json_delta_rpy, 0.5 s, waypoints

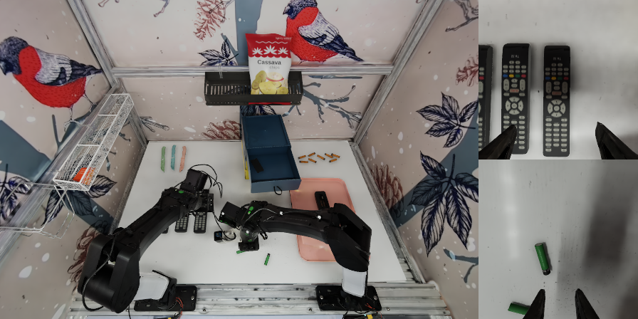R 173 34 58, 7 8 -99, 100 6 7, 32. L 307 218 106, 45 1 -89, 0 -100 -1, 79. Camera -116 53 880, 64 1 -77, 0 -100 -1

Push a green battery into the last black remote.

{"right": {"position": {"x": -19.9, "y": 26.8, "z": -20.1}, "rotation": {"roll": -5.0, "pitch": 3.7, "yaw": 11.1}, "grip": 0.32}, "left": {"position": {"x": 0.3, "y": 0.0, "z": 0.2}, "rotation": {"roll": 0.0, "pitch": -0.1, "yaw": 0.0}}}
